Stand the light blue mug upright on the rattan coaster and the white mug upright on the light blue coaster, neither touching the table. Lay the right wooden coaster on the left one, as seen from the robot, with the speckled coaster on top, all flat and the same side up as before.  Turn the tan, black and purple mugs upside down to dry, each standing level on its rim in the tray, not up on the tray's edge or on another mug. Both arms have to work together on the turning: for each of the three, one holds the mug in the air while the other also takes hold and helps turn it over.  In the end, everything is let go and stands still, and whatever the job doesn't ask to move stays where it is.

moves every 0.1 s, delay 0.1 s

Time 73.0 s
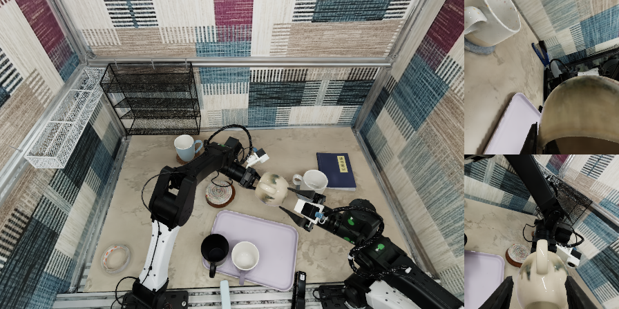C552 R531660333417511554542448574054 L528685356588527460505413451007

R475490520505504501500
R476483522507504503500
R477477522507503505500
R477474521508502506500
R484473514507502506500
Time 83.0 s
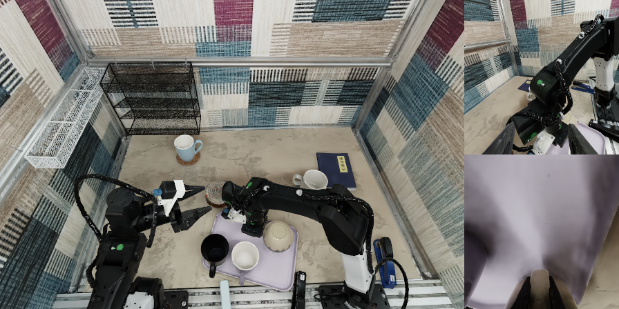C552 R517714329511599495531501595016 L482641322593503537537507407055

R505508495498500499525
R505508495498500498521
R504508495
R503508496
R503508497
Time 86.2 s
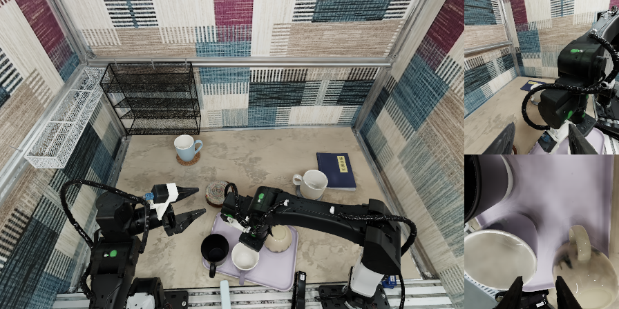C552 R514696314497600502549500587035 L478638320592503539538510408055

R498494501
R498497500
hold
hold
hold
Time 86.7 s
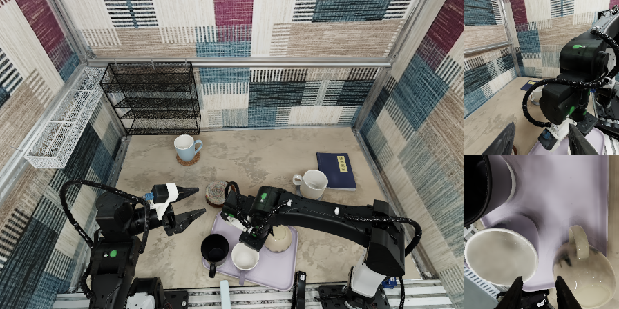C552 R513695314495600502549500587035 L478638320592503539538511408055

hold
hold
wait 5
R499509499
R497516499500501500500
R497524499
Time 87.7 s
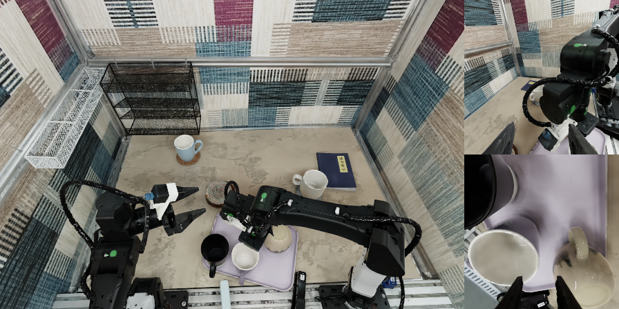C552 R512695314493600503549501587035 L478638320592503539539511408055

R498532498
R499535499
R498535500
R498527501
R499519501
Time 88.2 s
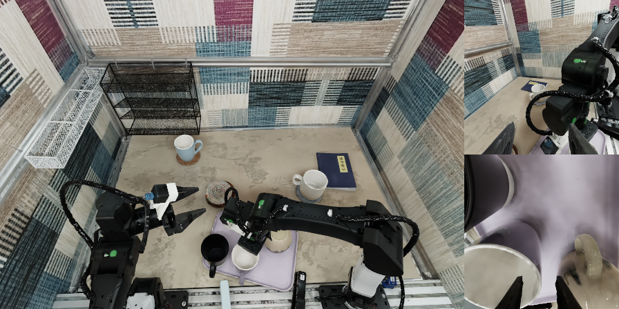C552 R512703314494600503549501587035 L478638320592503539539511408055

R499513501
R501511500
R503512499499501497465
R504512499499501497465
R504511499499501497486
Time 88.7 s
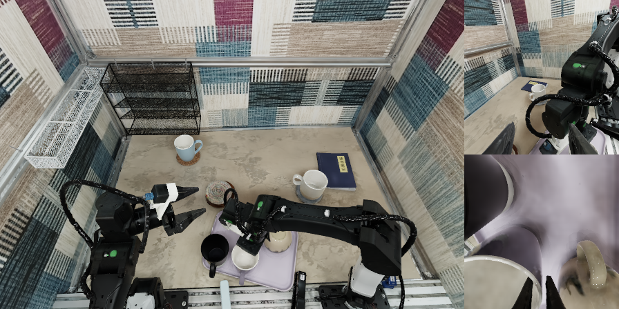C552 R511704314492600504550501587005 L478638320592503539539511408055

R504510498499500497495
R504510499499500497495
R504510498499500497495
R504509498
R504510498
R504510499
R504510499
R504510499
R504509499
R504510498
R504510498
R504510498
R504510498
R504510498
R504509499
R504510498
R503507499499500498525
R502504500500500499525
R501505500500500498519
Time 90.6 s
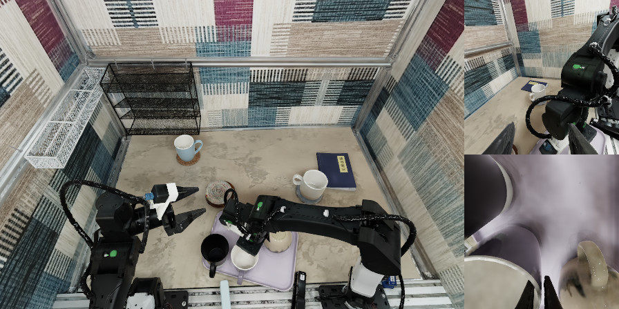C552 R512706314494600503550501587028 L478638320592503539539511408055

R498501502
R498499502
R498498501
R499497501
R498496501
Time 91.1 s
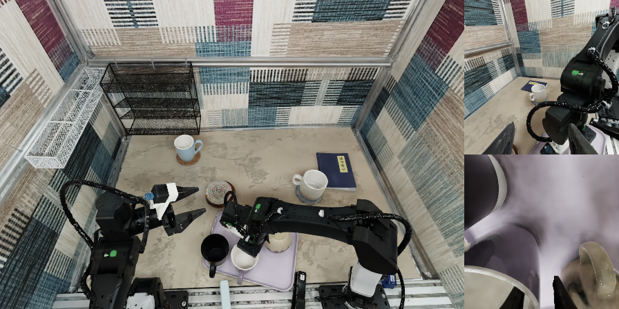C552 R512708314495600503550500587029 L478638320592503539539511408055

R498496501
R499496501
R499496501
R499496501
R499496501
R499496500
R499496500
R499497500
R499497500
R499497500500500500471
R499497500500500500471
R499497501500500500488
R498497500499500501495
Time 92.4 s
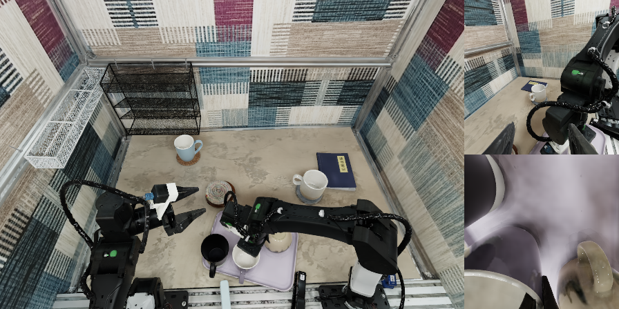C552 R513707314496600504550499587006 L478638320592503539539511408055

R496497500499500502495
R496498500499500502494
R497499500
R497499500
R498499500
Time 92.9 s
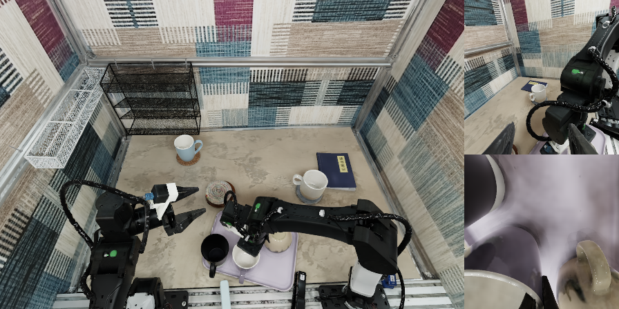C552 R512707314496600504550499587006 L478638320592503539539511408055

hold
hold
hold
hold
hold
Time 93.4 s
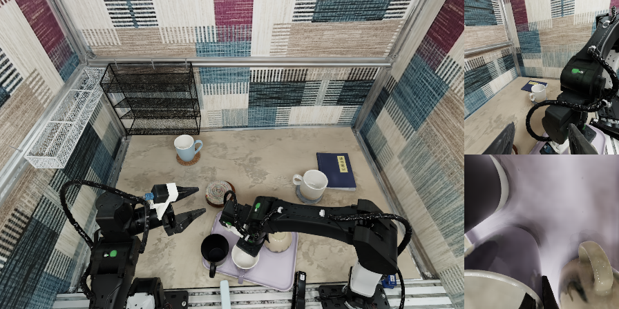C552 R512707314495600503550500587006 L478638320592503539539511408055

R503478500501501504494 L503505501502499501500
R506456498502503509494 L506511502504498501500
R521436492499509516494 L505509503504498501500
R535423486496516522494 L501503504504497501500
R548421480490522525494 L498496505504497501500
R556430474484525525494 L499496503504498500500
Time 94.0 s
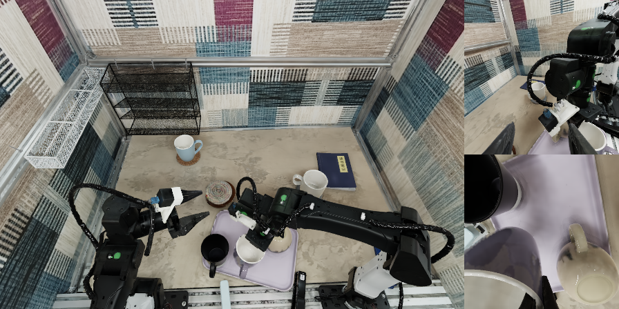C552 R519683313472596505559513580006 L480642320592503539539512409055

R532437480477526529494 L499496502503499500500
R505439489474526536494 L499496502503499500500
R452462512469522540494 L500498501
R410477532468519544494 L499498501
R400489540469514547494
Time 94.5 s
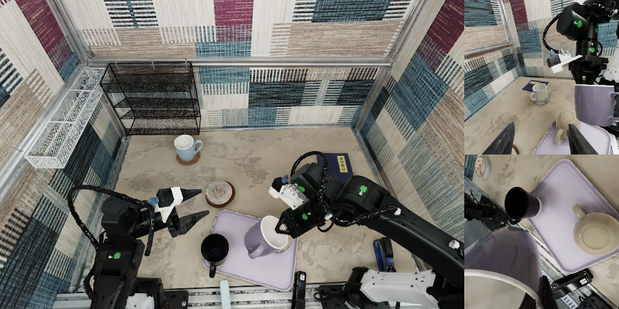C552 R521664314438579496569557544006 L480641320592502540539514409055

R410494539470511548494
R436481527472505550494
R451463523475501554494
R468461515476494551494
R481467508475488548494
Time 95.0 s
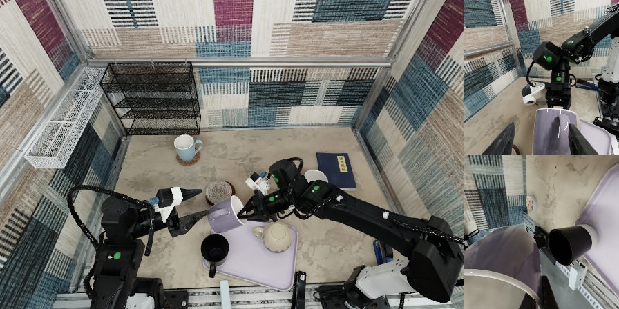C552 R499671326410542485542591502006 L480641320592502540539514409055

R493483508476486538494
R501496509478485530494
R505494504487487523495
R505487498495489517495
R504479493503491514494
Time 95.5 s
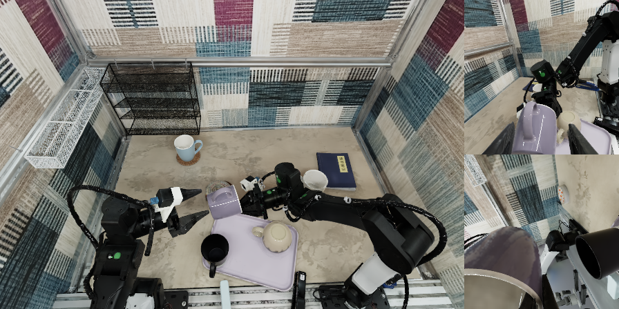C552 R497676332404512474519594472006 L480641320592502540539514409055

R502474492508493512494
R501480492509495510494
R501486495508497507494
R501489496507498506494
R501491497507499505494
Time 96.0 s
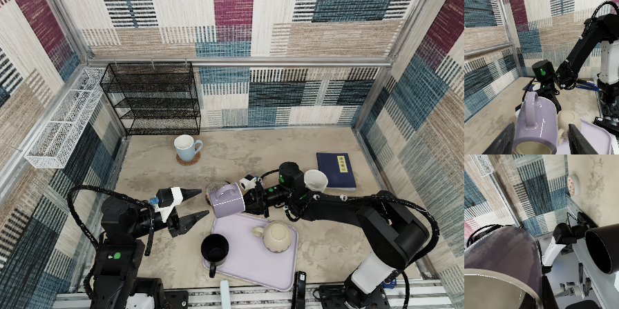C552 R498671331405506469514596475006 L480641320592502540539514409055

R500493498506500504494
R500495499504500503494
R500497499503500502494
R500498499
hold
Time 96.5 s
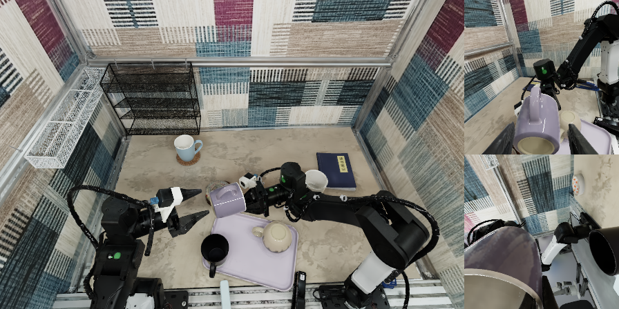C552 R498670330405503468511597479006 L480641320592502540539514409055

hold
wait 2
L507501507498501500500
L514503513496503499500
L523504519496504499500
L527504521496504499500
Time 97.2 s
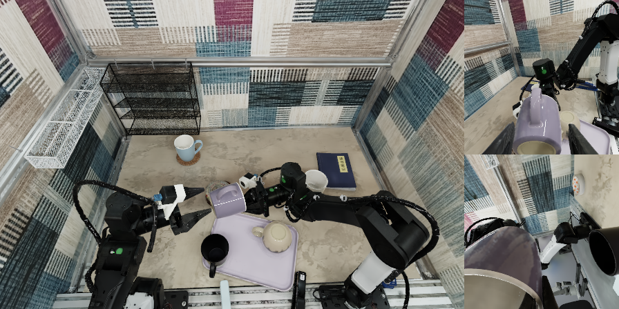C552 R498670330405504468511597479006 L484642323593504536536510407055

L528499519
L528494516
L527490513503498497500
L526491513503497497500
L516489510504497497500
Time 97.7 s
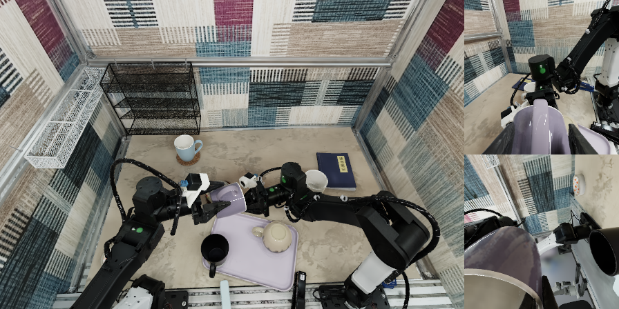C552 R498669330405503468510597480006 L496646329594507533532506405055

L507489507504497497500
L501489504503497497500
L501491501502499497500
L501492500502500498460
L501493499502500498460
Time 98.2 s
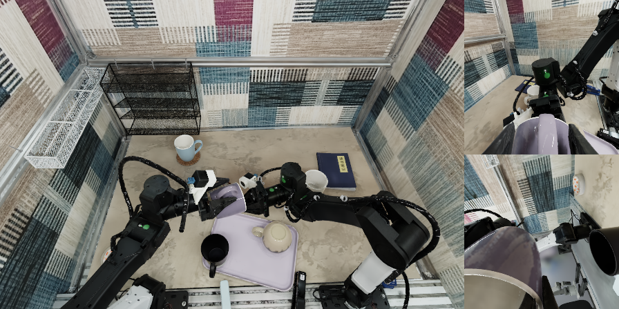C552 R498670330405504468510597480006 L497645331593505535535507407038

L501494499501500499463
L501495500501500499484
L500496500501500499486
L500496500501500499487
L500496500501500499487
L500496500
L500496500
L500496500
L500496500
L500496500
L500496500
L500496500
L500496500
L500496500
L500497500
L500497500
L500497500
L500497500
R500499500501500501530 L500497500
R500499500501500501530 L500497500
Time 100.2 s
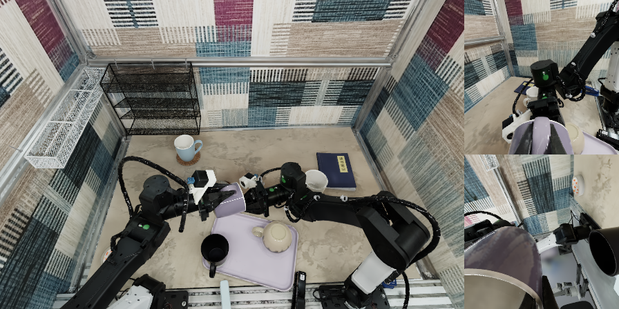C552 R498669330405503468510598480014 L497644331594504535534506406014

R500501501499501500522
R499505503496502497500 L501503499
R499507504495503496500 L501506498
R499507504494503496500 L501507499
R513507508495503497500 L493511497497500503490
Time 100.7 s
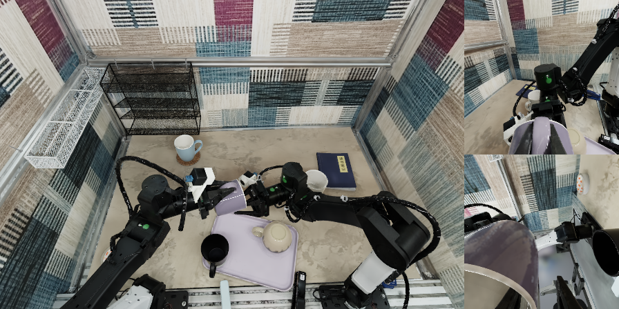C552 R498668329406502467508598483035 L497642332593502536535507407014

R526505512496502497500 L485515496493499504490
R538501510509503502500 L498533508480496509490
R543497507522504506500 L514549521469493513490
R539494497534503510507 L525564534461492520490
R533492493541503511507 L523571542457489525490
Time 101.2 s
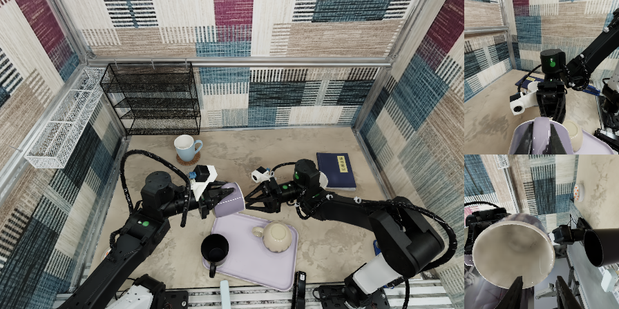C552 R510666333404503474503600498038 L501650336592518536538493408014

R529493491548503512507 L508580540455485534490
R529495492552504512500 L496580530456484540490
R529496493555504511505 L487577514459487546490
R529497494556505511500 L479581502459488552490
R528497493554505509505 L477577489463491554490
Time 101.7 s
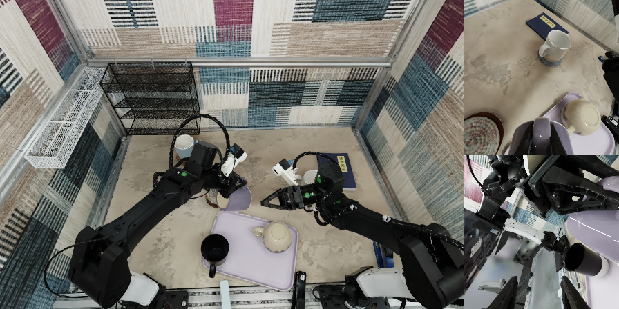C552 R521660329402502481490579560047 L506675356565570529562474426014

R528498493551505508500 L478570480466494554490
R528496494547505506505 L486562468472498552490
R528495495544505505500 L492555459475501550490
R524497496535505503500 L497548452480504543490
R520499497526505501500 L499542449483505537490
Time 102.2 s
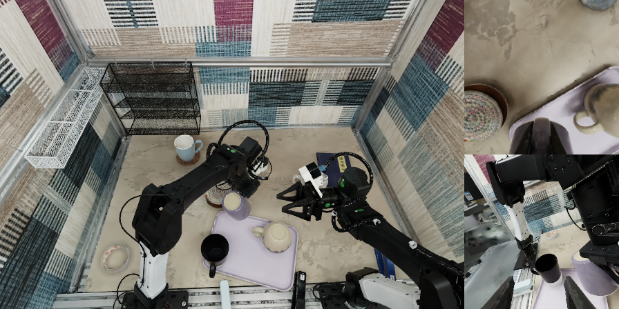C552 R532655327400501491491525596052 L515696354519598509569493428014

R512504499514503500500 L486528458486502528490
R507508501505502499500 L475515470489499521490
R503510503 L469507479490497516490
R502510503496500499500 L469506482490496513490
R502508503495500499500 L471506483491497512490
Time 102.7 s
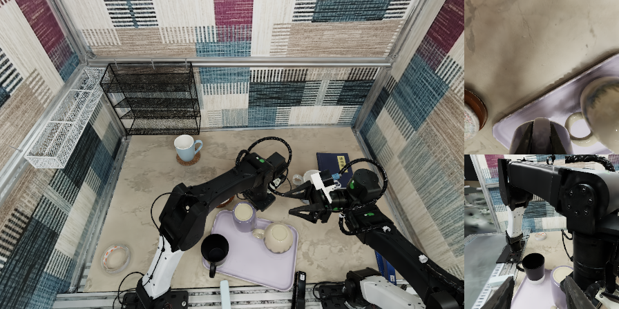C552 R535654326400501493493509599052 L519701348507600505566499425014

R502508503495500499500 L472506483491497512490
R502507503495501499500 L473506483491497511490
R501506502496500500500 L477506483491498510490
R501504501 L481505485492499508490
L485505487494500507490
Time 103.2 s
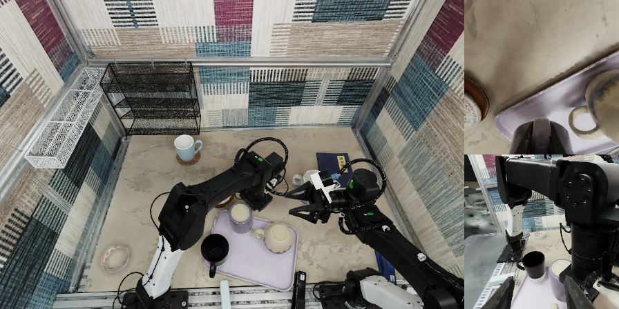C552 R535657326400502493493514599052 L515702346501600501569500427014

R500497500 L489505489495501505490
R500496499 L493504493497501504490
R500497500 L497501496
R500498500
hold
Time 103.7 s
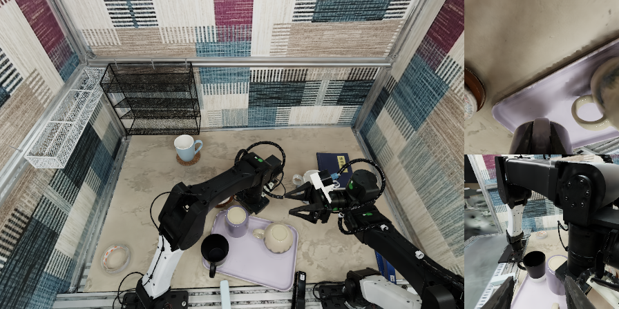C552 R535656326400501493493514599052 L512703343496600497569500427014

hold
L502501501
hold
hold
L501499501
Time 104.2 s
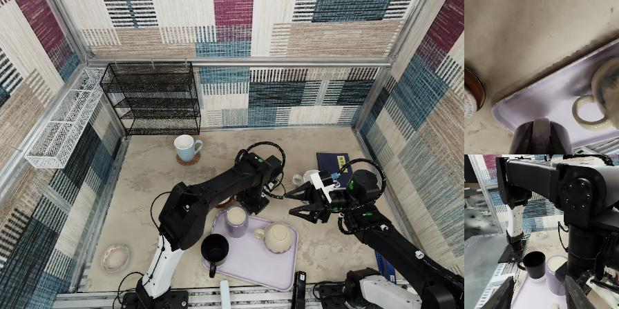C552 R535656326400501493493513599052 L512703343495600496569501427014

L501498502
L501498501
L501498501
L502507500
L501516500499500500490
L501525499
L500530497498500501490
L501529498
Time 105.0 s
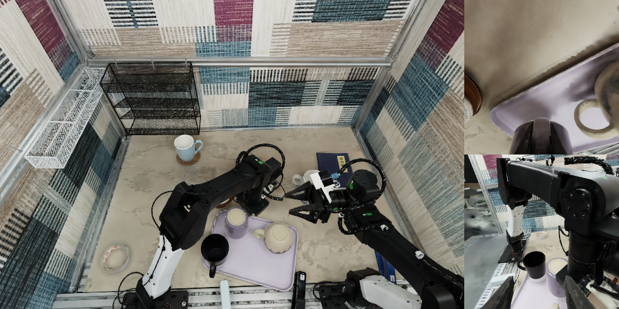C552 R535656326400501493493513599052 L511708343494600496569501427014

L502525499
L503520501
L503517500
L503513500
L502510499
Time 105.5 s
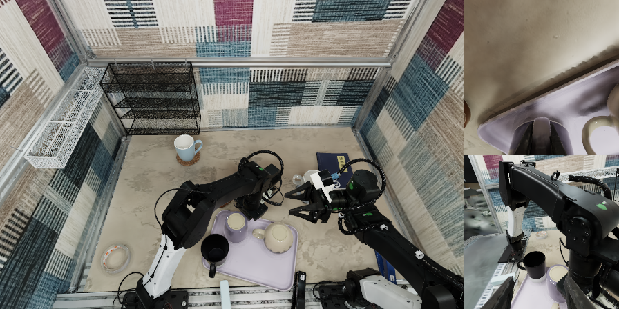C552 R535656326400501493493513599052 L512715343494600496569501427014

L501506499499500500527
L500504498499500500527
L500504498499500500521
L500504498
L501504498
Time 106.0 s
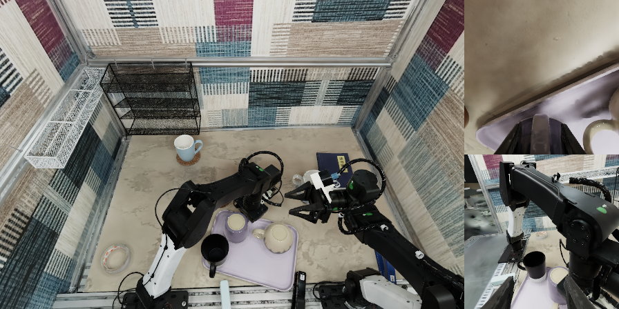C552 R535656326400501493493514599052 L512715343494600495569501427040

L501504499
L501504499
L500504499
L500504499
L500504499
L501503500
L502502501
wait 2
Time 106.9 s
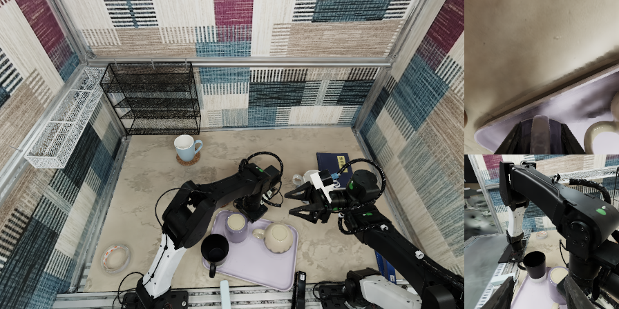C552 R535656326400501493493514599052 L512716343494600496569501427040

hold
hold
hold
hold
hold
hold
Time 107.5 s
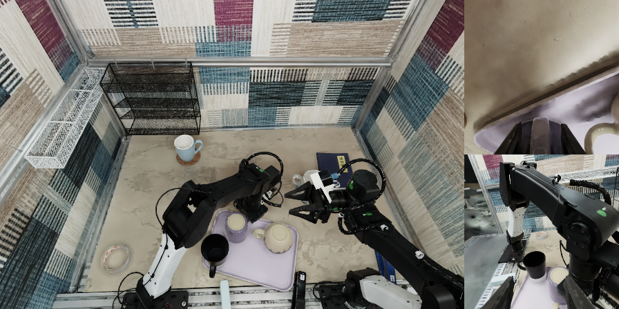C552 R535656326400501493493514599052 L512716343494600495569501427040

hold
L501477500502500498505
L501455501504500496505
L500432500504500496510
L500413500505500495508
L485410491505504494500
L467417479503508495500
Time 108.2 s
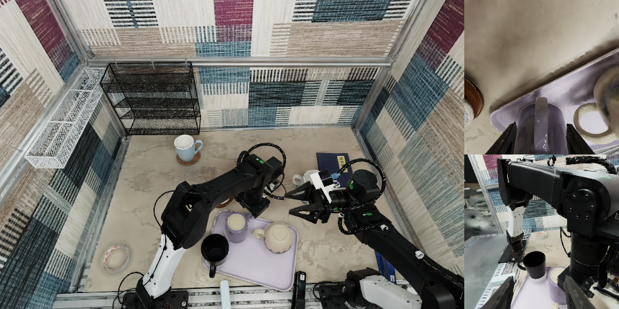C552 R535656326400501493493514599052 L514699345499600500569501427051

L445446464500517496493
L435472458499524496493
L431497455498525496489
L442507459499525494493
L457507467501520492492
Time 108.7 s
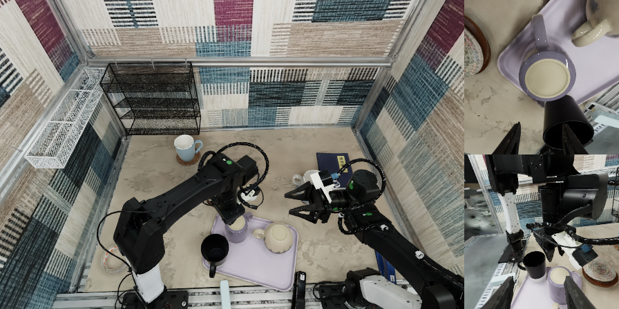C552 R535656326400501493493514599052 L488690326498600494551496414039

L468504473502515492500
L485498487503509492500
L496495496504506494500
L503493501503503495500
L502494501503502496500
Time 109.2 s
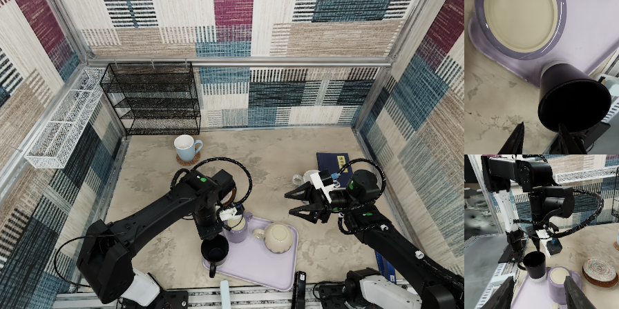C552 R535656326400501493493514599052 L479693320502600494540494408035

L501494500502501496500
L501494500502501496500
L501494499502500497500
L500496500
hold
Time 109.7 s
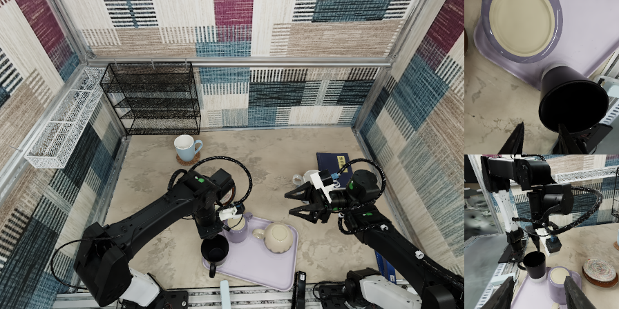C552 R535656326400501493493514599052 L480691320505600496538495408035

hold
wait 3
L499508499
L498516499
L498523498
L501524500
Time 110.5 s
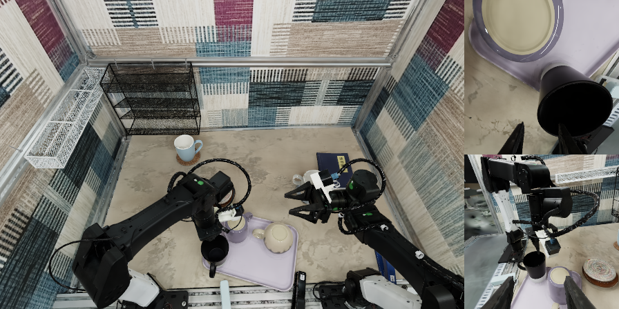C552 R535656326400501493493514599052 L478696318503600494539493408035

L504523502
L505522504502500498500
L505515504502500498500
L505508504
L505503504
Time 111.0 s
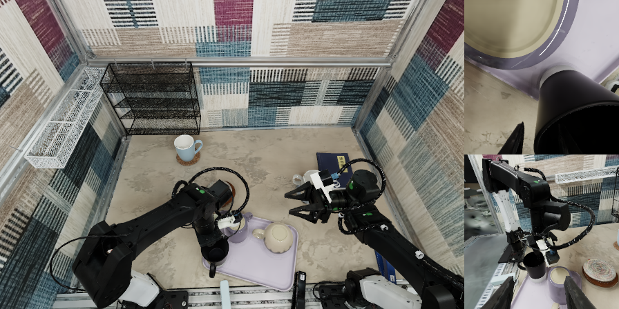C552 R535656326400501493493514599052 L478703318504600495539494408035

L504502502
L502502501
hold
hold
hold
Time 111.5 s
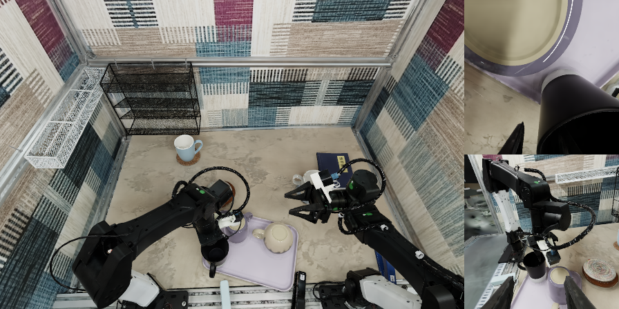C552 R535656326400501493493514599052 L479703319505600496539494408035

hold
L500500500500500500466
L500499500500500500466
L500499500500500500486
L500499500500500500495
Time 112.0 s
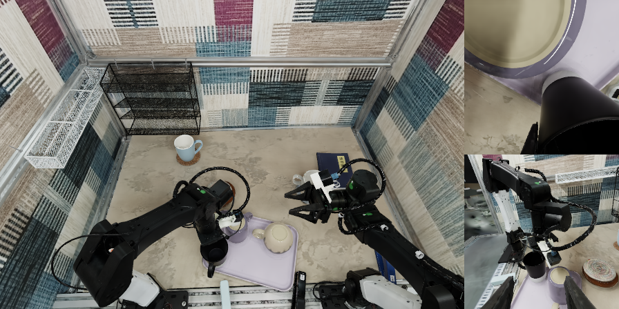C552 R535656326400501493493514599052 L479704319505600496539494408006

L500499500500500500495
L500499500500500500495
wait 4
R495497505506501500500 L499481499503499497495
R491495511512502500500 L498462499505498494495
R485493519521504501500 L491440492506491489495
R480493522528504501500 L485423487507483483495
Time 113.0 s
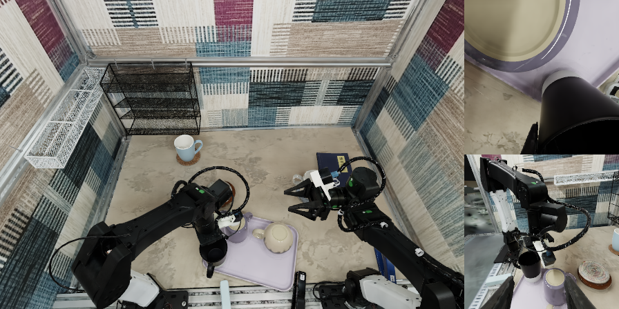C552 R534655330400501495495506600052 L478698318507600498540496408006

R480494521529504502500 L487415481504474477495
R482491520529504502500 L492416475499470475495
R489492513522503502500 L520434486494467468495
R493494506515502501500 L544451500493464461495
R496496501510501501500 L559467515490463455495
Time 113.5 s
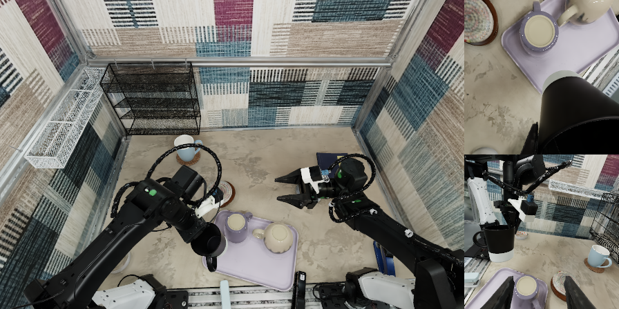C552 R528653337400501499499481598052 L477671314534594510568483429006

R497498498506500501500 L566470528492463449495
R497498497505500501500 L562477533491467448495
R497499497504499501500 L557478535491472448495
R498500497 L551476535491477448495
R499501498 L546471537492480447495
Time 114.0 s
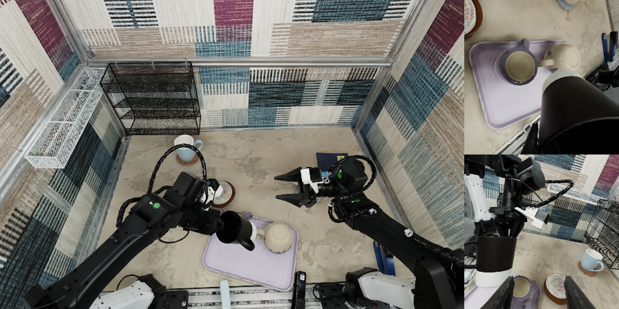C552 R528652337400500499499475597052 L492677320564575516576441472006

R499502499 L541460534494485444495
R500503499 L536448531497489442495
R500504499 L530439526498496440495
R500504500 L525433522499502440495
R500504500 L519446520494508444495
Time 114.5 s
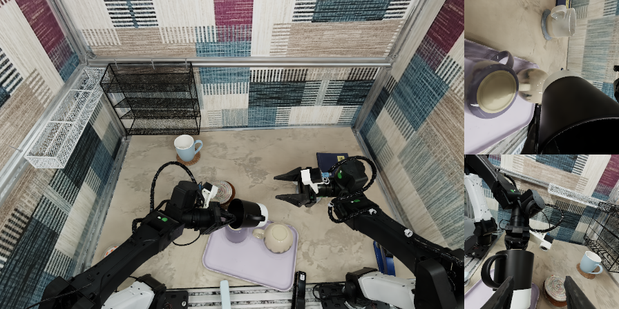C552 R528652337400500499499474596052 L500680329587543522543410506006

R500503500 L513462517489512447495
R500502500 L508482520484513456495
L504496522482514462495
L501492517488513468495
L499486510495512474495
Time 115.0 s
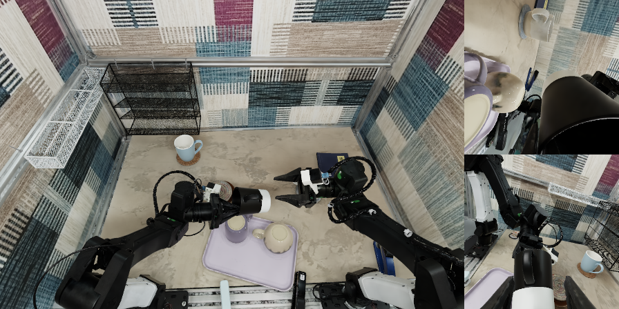C552 R528652337400500499499474597052 L504684338597519516513406530006

L497479503503511479495
L498471497510509483495
L499462494517507487495
L501460493520506490495
L500466495519504492495
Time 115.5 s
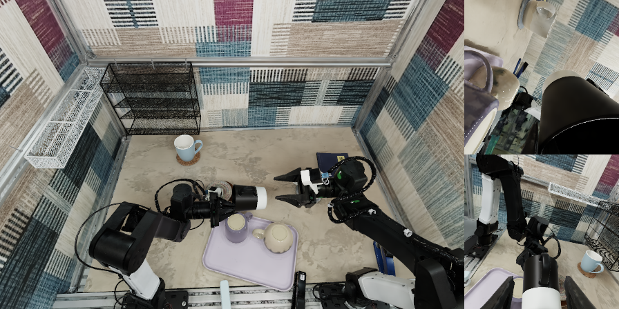C552 R528653337400500499499474597052 L503686339599507509503409541006

L500471497517503493495
L500472498517502494495
L499474499516501494495
L499478500514500495495
L499481501512499496495
